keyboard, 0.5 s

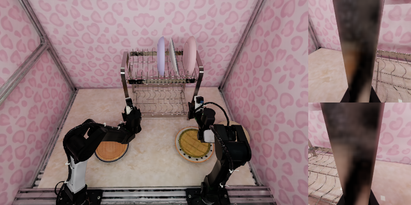R 221 724 598, -26 11 96, 97 1 26, 21. L -158 727 588, -32 10 94, 95 1 32, 21. Camera 873, 0 77 64, 100 1 0

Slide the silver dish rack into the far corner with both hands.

R> d52 r1 s1 x21 L> d52 x21
